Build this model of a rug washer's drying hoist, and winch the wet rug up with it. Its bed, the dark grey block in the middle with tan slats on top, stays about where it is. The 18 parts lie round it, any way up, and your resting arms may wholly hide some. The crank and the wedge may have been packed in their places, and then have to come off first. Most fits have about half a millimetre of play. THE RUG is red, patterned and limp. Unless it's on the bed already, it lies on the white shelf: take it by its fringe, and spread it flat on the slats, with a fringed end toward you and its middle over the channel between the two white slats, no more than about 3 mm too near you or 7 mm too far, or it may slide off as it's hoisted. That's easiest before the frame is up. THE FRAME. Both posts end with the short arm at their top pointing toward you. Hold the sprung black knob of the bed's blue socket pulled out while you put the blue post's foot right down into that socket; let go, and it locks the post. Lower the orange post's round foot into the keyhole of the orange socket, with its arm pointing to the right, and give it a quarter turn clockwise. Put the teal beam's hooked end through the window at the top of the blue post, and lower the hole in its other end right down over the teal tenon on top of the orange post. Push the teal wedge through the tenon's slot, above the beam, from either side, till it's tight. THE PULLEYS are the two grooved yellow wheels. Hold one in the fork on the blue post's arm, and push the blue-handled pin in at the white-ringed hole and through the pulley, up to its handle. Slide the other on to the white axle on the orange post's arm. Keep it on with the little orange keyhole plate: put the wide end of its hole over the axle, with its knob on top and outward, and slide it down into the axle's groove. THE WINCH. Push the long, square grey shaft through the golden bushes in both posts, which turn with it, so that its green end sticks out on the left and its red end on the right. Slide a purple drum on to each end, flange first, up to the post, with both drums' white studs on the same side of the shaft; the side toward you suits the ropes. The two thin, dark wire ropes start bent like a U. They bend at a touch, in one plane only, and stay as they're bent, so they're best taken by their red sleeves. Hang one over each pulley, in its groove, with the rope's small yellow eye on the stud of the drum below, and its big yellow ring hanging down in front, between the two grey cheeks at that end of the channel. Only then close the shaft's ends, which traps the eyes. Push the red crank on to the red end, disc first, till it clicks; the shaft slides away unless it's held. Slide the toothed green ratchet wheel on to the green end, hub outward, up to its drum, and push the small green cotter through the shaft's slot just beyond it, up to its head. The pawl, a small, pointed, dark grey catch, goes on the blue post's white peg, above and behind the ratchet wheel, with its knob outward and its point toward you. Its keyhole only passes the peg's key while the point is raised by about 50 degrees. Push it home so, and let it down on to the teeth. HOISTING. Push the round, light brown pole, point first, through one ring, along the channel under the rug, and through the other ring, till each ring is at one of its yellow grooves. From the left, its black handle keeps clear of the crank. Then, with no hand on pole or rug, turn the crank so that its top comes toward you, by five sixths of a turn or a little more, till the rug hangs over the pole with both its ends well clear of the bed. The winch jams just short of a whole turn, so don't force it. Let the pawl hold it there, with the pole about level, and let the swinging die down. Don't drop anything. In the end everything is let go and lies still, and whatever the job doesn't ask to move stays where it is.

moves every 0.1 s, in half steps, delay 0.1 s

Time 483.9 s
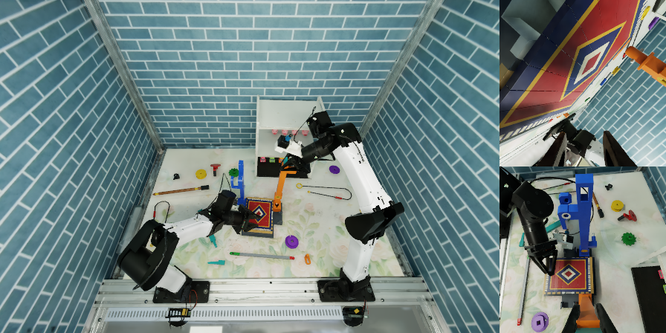C550 R531642368430571506508500600016 L516695340584552513534429562036

R500506504
R500502506
R502502504
hold
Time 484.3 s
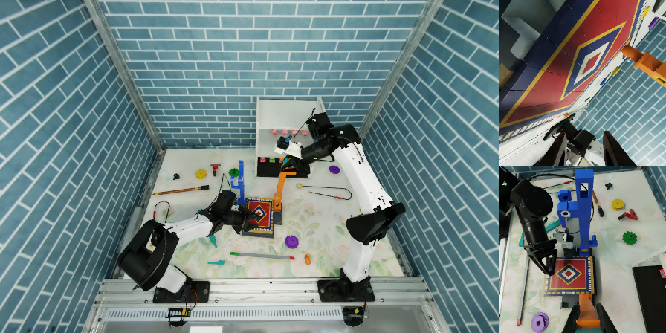C550 R531643368430571506508500600016 L516695340584552513534429562036

hold
hold
hold
hold
R502508500
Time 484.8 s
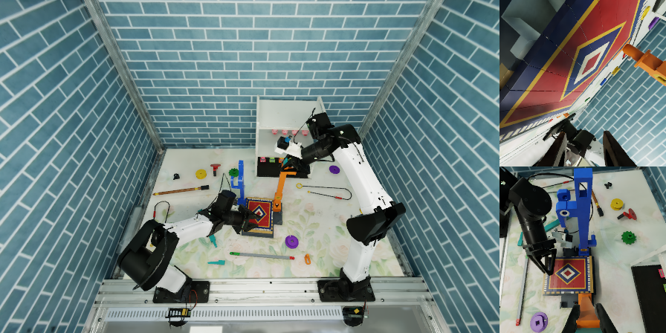C550 R531643368430571506508499600016 L516695340584552513534429562036

R504512500
R504510500
R502510502
R502514502
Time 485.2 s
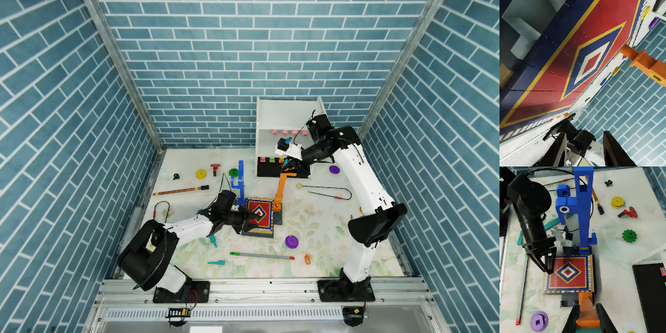C550 R532645368431572507509499600016 L516695340584552513534429562036

R500512502
R500514502
R502516502
R502514502
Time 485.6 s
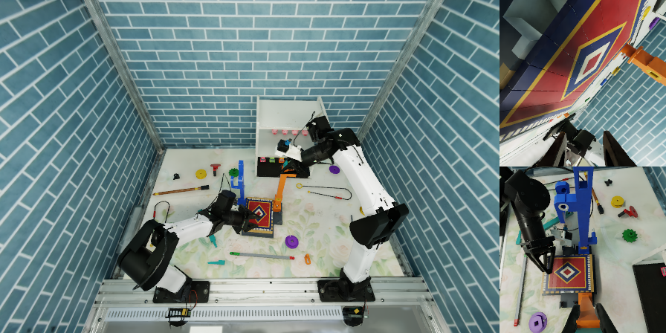C550 R532647368430572507509499600016 L516695340584552513534429562036

R502512500
R502514500
R502510500
R502512500
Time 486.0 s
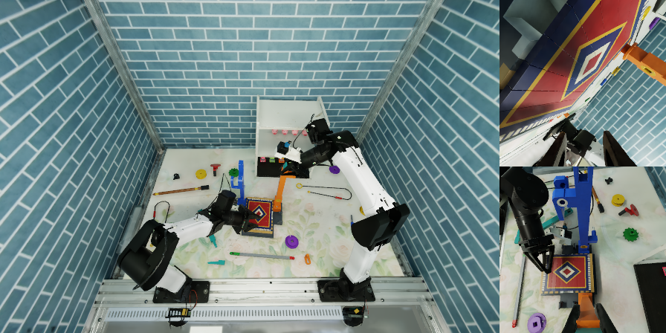C550 R532649368430572507509499600016 L516695340584552513534429562036

R502516502
R502514502
R502514502
R502514500
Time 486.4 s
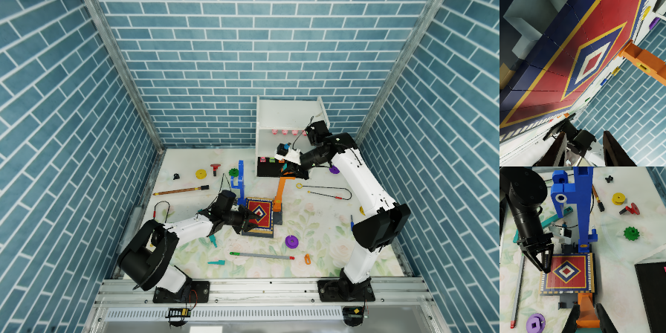C550 R532651368430572507509499600016 L516695340584552513534429562036

R502512500
R502508500
R500508502
R500508502
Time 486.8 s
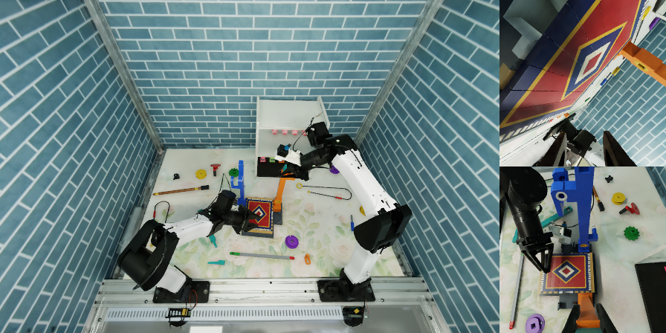C550 R532652368430571507509499600016 L516695340584552513534429562036

R500508502
R500508502
R500508502
R500508502
R500508502
R500508502
R500506502
R500508502
R500506502
R500506502
R500506502
R500506502
R500506502
R500506502
R500506502
R500506502
R500506502
R500506502
R500506502
R500500500
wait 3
R500500502500510500490
R498502504500520500490
R498502504500530500490
R497502508498536498490
R495502510498538496490
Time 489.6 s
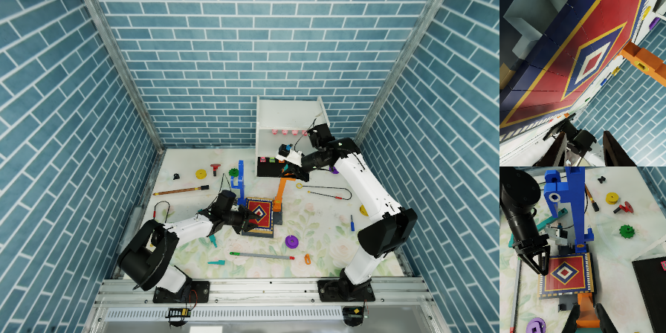C550 R533652368430570513517499599016 L516695340584552513534429562036

R495502510498540496490
R497504510498540498490
R499502510498542498490
R501502510498542498490
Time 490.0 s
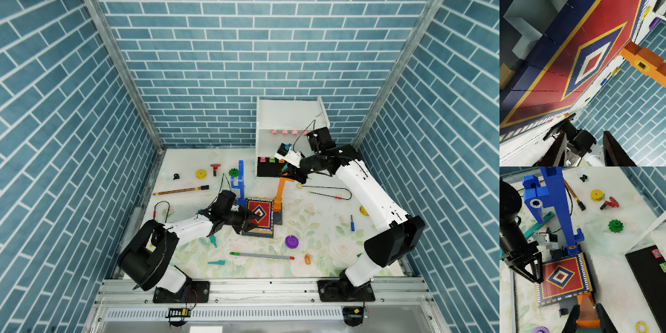C550 R532652368434571524533499594016 L516695340584552513534429562036

R501502510498542498490
R503502508498542500490
R503502508498542500490
R502502506498542500490
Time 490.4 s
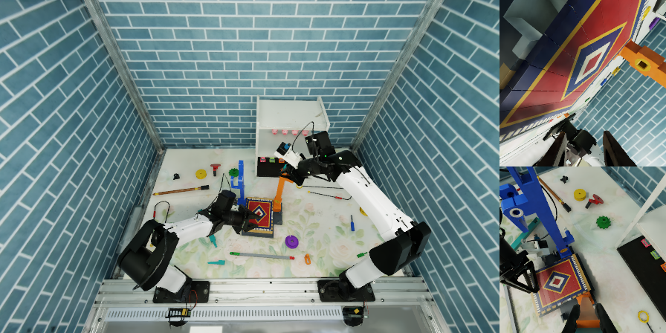C550 R533652369439571535549499587016 L516695340584552513534429562036

R503502508498542500490
R504502506498544500490
R507502508498544500490
R506502506498544500490
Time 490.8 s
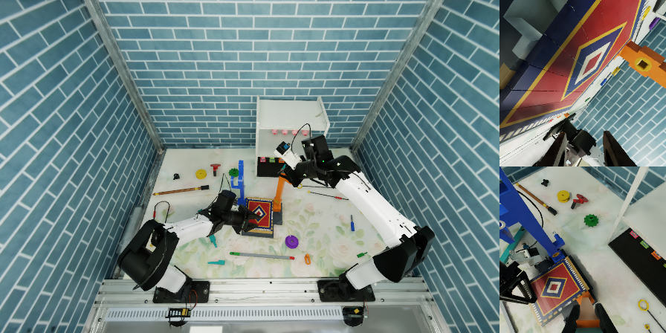C550 R533652369447571545564499577016 L516695340584552513534429562036

R509502507498544502490
R510502505498544502490
R510502505498544502490
R512502503498544502490
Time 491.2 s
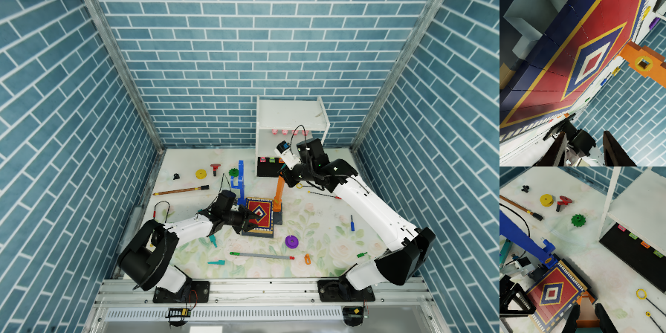C550 R533652370456572554576499565016 L516695340584552513534429562036

R512502503498544502490
R512502503498546502490
R512502503498546502490
R514502503498546502490
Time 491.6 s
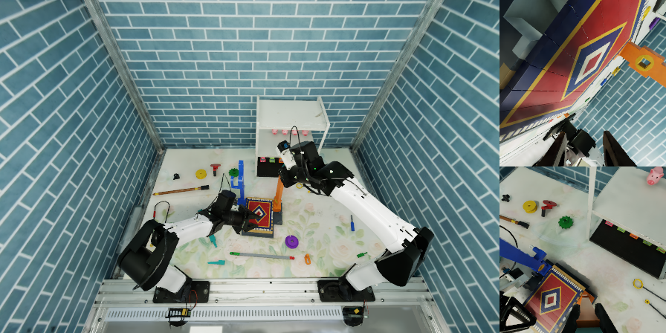C550 R533652370466572561586498550016 L516695340584552513534429562036

R514502503498546502490
R512502503498546502490
R512502501498546502490
R514504501498546502490
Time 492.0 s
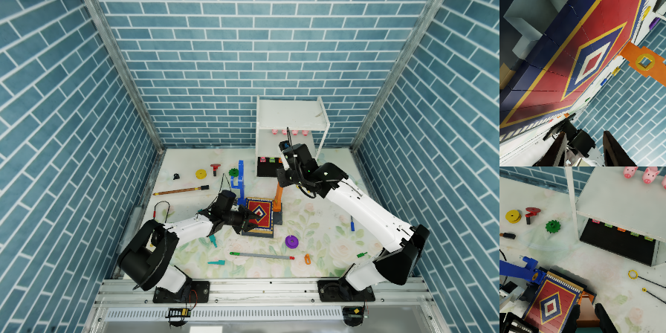C550 R534652370477571566594498534016 L516695340584552513534429562036

R514504501498546502490
R514504499498546502490
R514504499498544502490
R514504497498544502490
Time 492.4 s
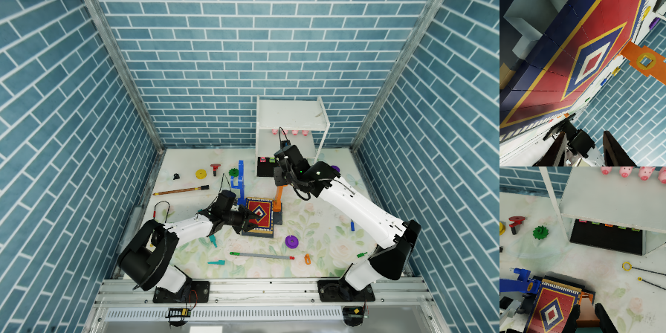C550 R535652370490572569599498516016 L516695340584552513534429562036

R514504497498546502490
R514504495498546502490
R516504493498546502490
R514504493500536504490
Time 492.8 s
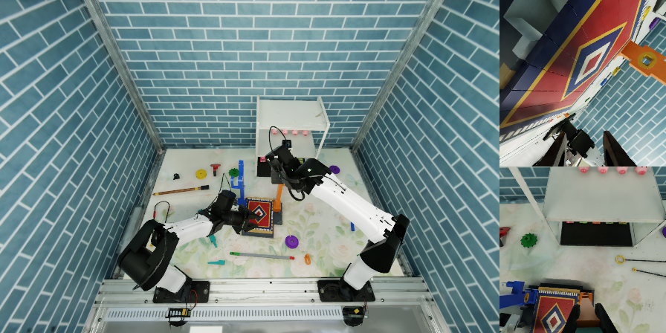C550 R535652370502572569600498499016 L516695340584552513534429562036

R511504491500524504490
R509504491500516502490
R506504494500512502490
R506504494500510502490
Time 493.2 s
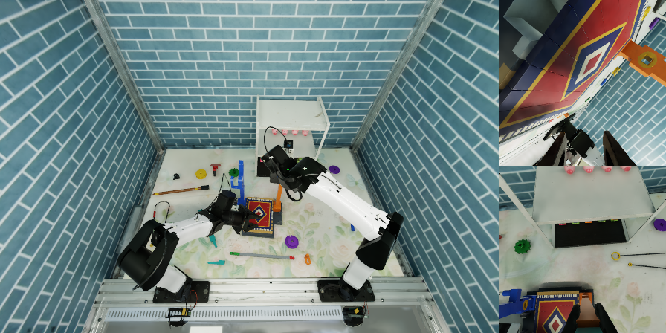C550 R536652370508572569599499490016 L516695340584552513534429562036

R508504495498510502490
R508504495498510502490
R506502494498510502490
R506504494498510502490
R508504493498510502490
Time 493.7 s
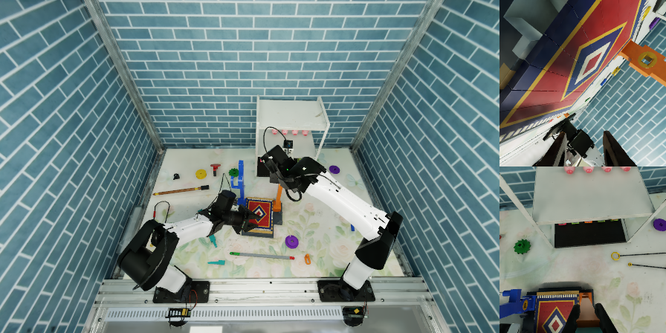C550 R536652370508572569599498490016 L516695340584552513534429562036

R508504493500508502490
R506502496500508504490
R506502496500506504490
R504502498498506504490
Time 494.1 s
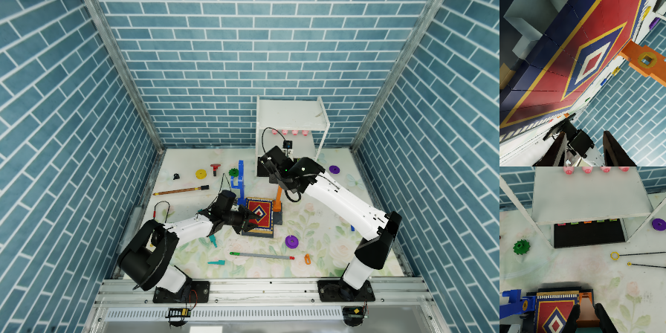C550 R535652370509571570599498489016 L516695340584552513534429562036

R504502498498506504490
R504502498498504504490
R504502498 L478504495501502514500
R504502498 L455510489504502530500
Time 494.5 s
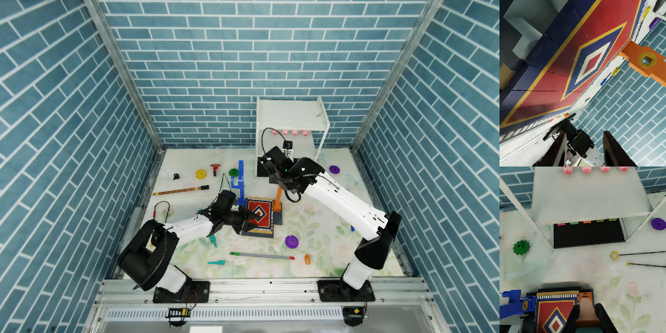C550 R535652369510571570599498488016 L516696340584553513534430562036

R504502498 L437510486507504542500
R504502498 L429498491513506547500
R504502498 L425500491513508549500
R504502498 L419510487512508553500
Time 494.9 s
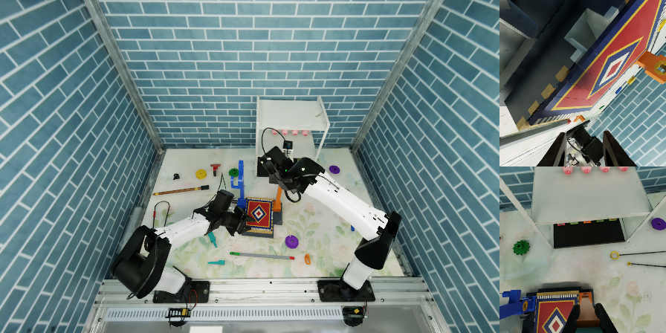C550 R535652369510571570599498488016 L509698338574566513547436561036

R504502498 L417516482508508556500
R504502498 L415514482510508557500
R504502498 L415508484510508557500
R504502498 L413506486512508557500
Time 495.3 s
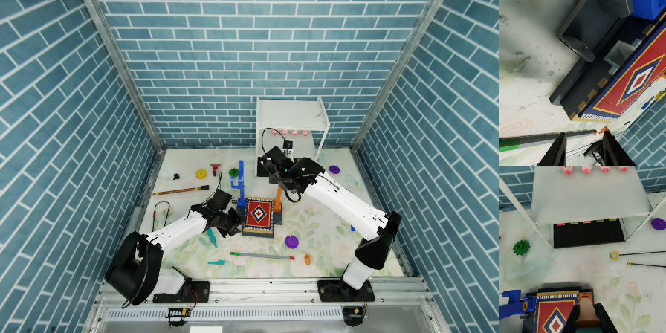C550 R535652369510571570599498488016 L498702335555582513563449558036

R504498498 L413504486512508557500
R504496498 L413504486510508557500
R504496498498504502516 L413502486510508557500
R504496498498504502516 L415500486512508557500
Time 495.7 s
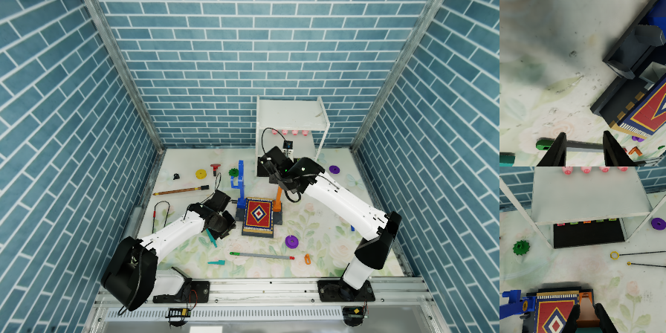C550 R536652369510571569599498487017 L487706332533593514575465556036

R501482486498500502513 L419498487512508553500
R493454480504492502500 L425496489511508549500
R488434477508488501500 L433498490509506543500
R485436485510484501500 L449496491506506532500
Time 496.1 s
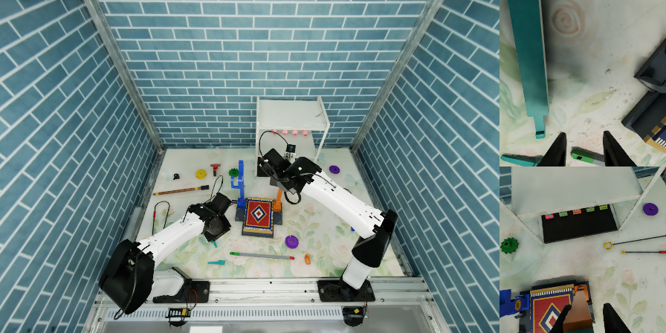C550 R538654366515575564598498479031 L477708331512598517583481552036

R487444487510484499500 L455496491504506528500
R491450491510484495500 L457498489504506526500
R489444491510484497500 L459498489502506526500
R487442493512484497500 L461498489502506524500
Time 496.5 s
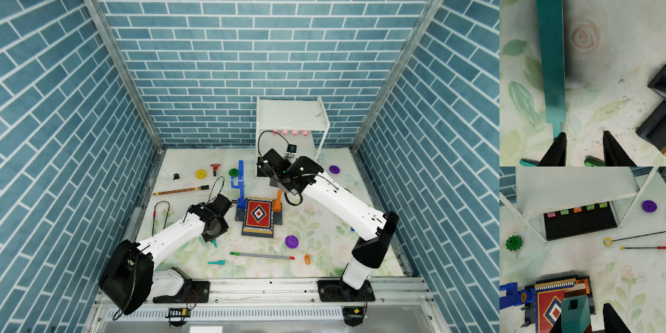C550 R537651363514576564598499478031 L473708331502598520585488551036

R489446493512484495500 L463498488501506522500
R489450493512484495500 L465498488501504522500
R490452495512484495500 L465498488501504522500
R490454499512484495500 L469496490503504520500
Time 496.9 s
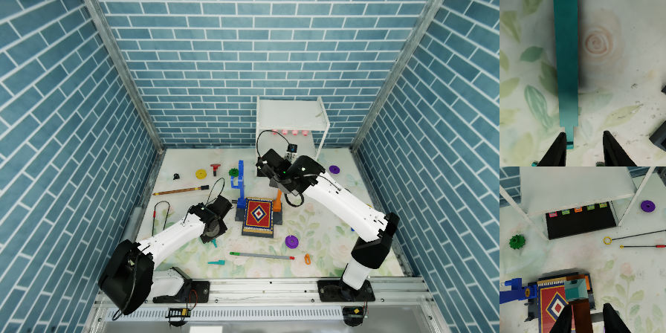C550 R536649360514576564598500478031 L470709330495598520586494550036

R490456503512484495500 L475496492501504516500
R490460507512484495500 L479496491501504512500
R491460509512482497500 L482494493501504510500
R491460509512482497500 L484494493501504510500
